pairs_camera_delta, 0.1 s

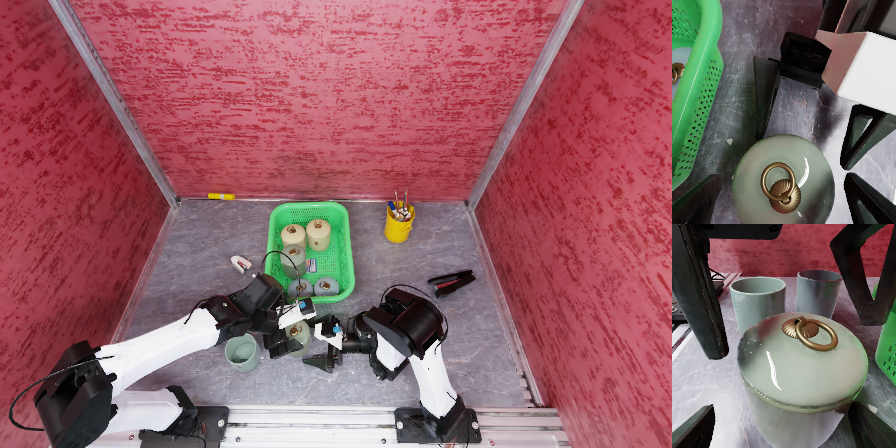R -72 325 858, -98 7 19, 6 -79 61, 88. L -108 276 823, 53 41 74, 27 74 -61, 88. Camera 923, 1 -62 -78

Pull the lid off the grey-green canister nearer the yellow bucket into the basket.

R: position x=-13 y=-1 z=+6 rotation rx=-1.9 ry=+1.7 rz=+0.5 grip=+1 | L: position x=+4 y=-1 z=+2 rotation rx=+1.4 ry=+3.5 rz=-2.0 grip=+1
